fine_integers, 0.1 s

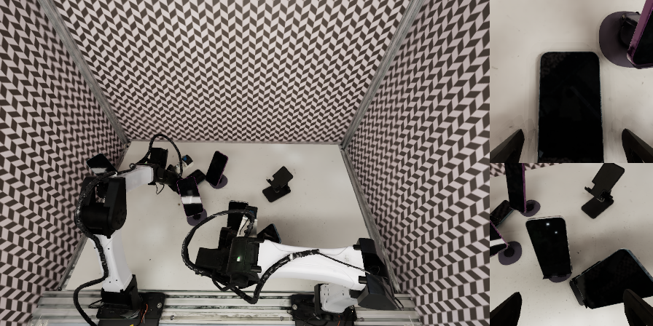R 162 -58 214, 74 -9 -67, -17 -98 -6, 98. L 466 212 37, 39 -41 -83, -70 -71 3, 90. Camera -96 -47 869, 63 0 -78, 1 -100 1
16179,-5817,21432,28444,-2838,12679,9782,46612,21180,3740,25829,-10471,7822,9039

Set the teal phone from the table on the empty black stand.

16182,-5828,21433,28446,-2843,12685,9764,47086,21134,4248,26043,-10474,8185,8954
